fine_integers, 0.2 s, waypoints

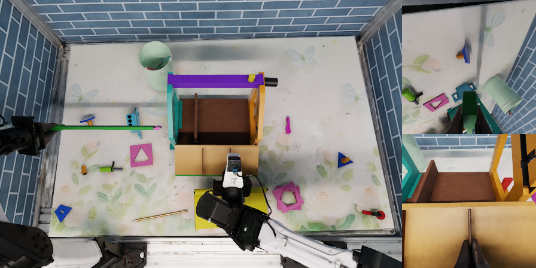R 261 -53 115, 87 -2 -50, -2 -100 1, 3. L 364 462 170, 48 -28 -83, 87 -1 50, 14. Camera 154 18 868, 26 2 -97, -1 -100 -2
26083,-5308,11522,27053,-250,15595,302,36376,46170,17031,18963,17358,2253,1401

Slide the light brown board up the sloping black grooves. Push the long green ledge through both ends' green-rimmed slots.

26308,-4916,11997,27219,-273,15577,0,36368,46191,16978,18968,17345,2282,0
